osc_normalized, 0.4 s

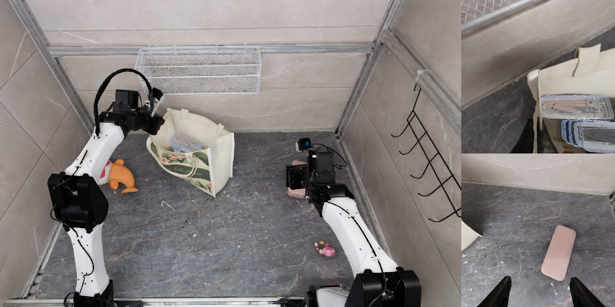R 375 -277 205, 78 9 -62, 12 -99 1, 63. L 582 199 234, 68 -35 -65, -51 -86 -7, 3. Camera -130 -61 886, 65 0 -76, 0 -100 -1

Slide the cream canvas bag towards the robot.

[-0.089, 0.128, 0.247, -0.044, 0.114, 0.142, -0.35, -0.307, -0.016, 0.007, 0.008, -0.001, 0.037, 1.00]
